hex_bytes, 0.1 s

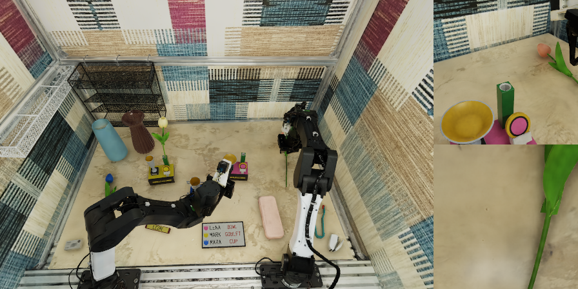R 297 802 598, -7 99 11, 100 7 -3, 27. L 42 721 445, 47 18 86, 88 0 -48, 0. Camera 887, -1 78 62, 100 1 0

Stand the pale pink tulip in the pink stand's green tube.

80180F81E7FB7ED81CB268008008007FC800806FFF
